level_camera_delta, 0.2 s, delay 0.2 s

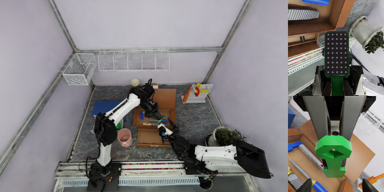R 127 694 346, -33 5 94, 73 -62 28, 68. L 95 670 365, 68 66 -33, 74 -61 29, 15. Camera 888, -1 77 63, 100 1 0

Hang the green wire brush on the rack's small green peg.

R491503517500498502499 L500500500500500500485
